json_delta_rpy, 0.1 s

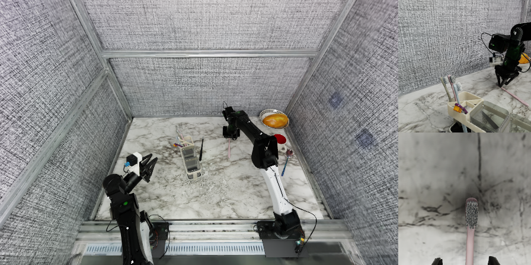R 519 -135 35, 21 -1 -98, -10 -99 -2, 33. L 239 266 248, 82 -57 4, -57 -82 -2, 29. Camera -127 57 853, 65 0 -76, -1 -100 -1

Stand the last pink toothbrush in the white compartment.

{"right": {"position": {"x": 0.3, "y": -0.6, "z": -4.3}, "grip": 0.37}, "left": {"grip": 0.33}}
